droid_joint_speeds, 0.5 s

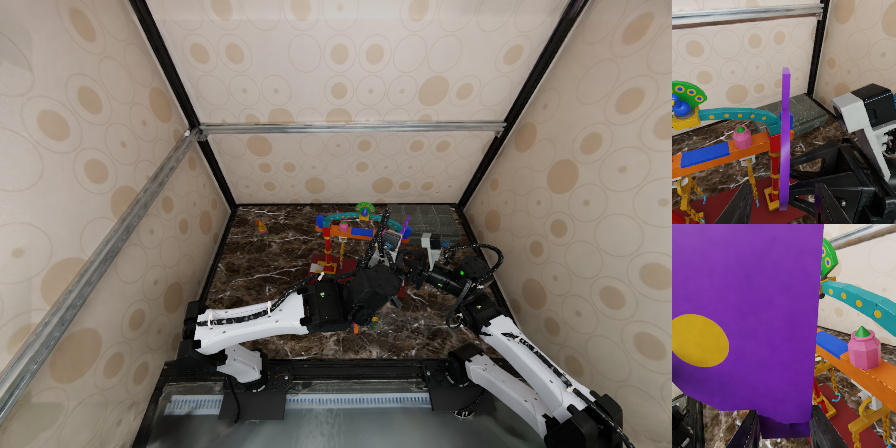R joints 22 45 31 15 -38 17, 238 -107 317, 52 85 1, 81 -49 -31, 30. L joints -79 81 84 -23 -47 -15, 194 -69 398, 82 -51 -25, -52 -85 1, 38. Camera -126 71 897, 65 -2 -76, -2 -100 0

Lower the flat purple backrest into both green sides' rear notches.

[0.00, 0.00, 0.00, 0.00, 0.00, 0.00, 0.80, 0.05, 0.05, 0.00, 0.03, 0.02, 0.02, 0.58]
